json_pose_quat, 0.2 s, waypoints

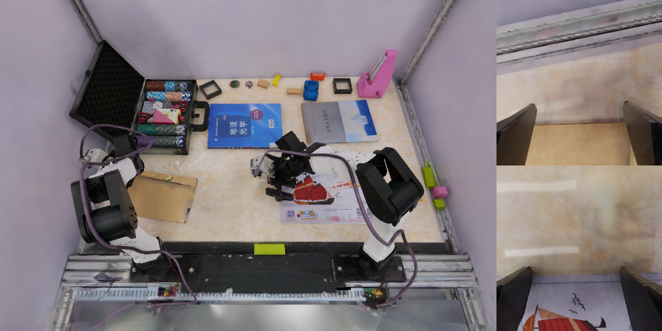R 272 -49 18, 2 52 -85, 100 -1 1, 88. L 281 495 37, 13 73 -67, 98 -18 -2, 88. Camera -158 27 953, 48 2 -88, 0 -100 -2
{"right": {"position": [0.272, -0.049, 0.018], "rotation": [0.188, -0.684, -0.677, -0.198], "gripper": 0.088}, "left": {"position": [0.281, 0.495, 0.037], "rotation": [0.263, -0.706, -0.582, -0.306], "gripper": 0.088}}

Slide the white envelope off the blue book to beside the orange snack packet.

{"right": {"position": [0.262, -0.077, 0.014], "rotation": [0.179, -0.690, -0.679, -0.177]}, "left": {"position": [0.280, 0.495, 0.037], "rotation": [0.263, -0.706, -0.582, -0.307]}}
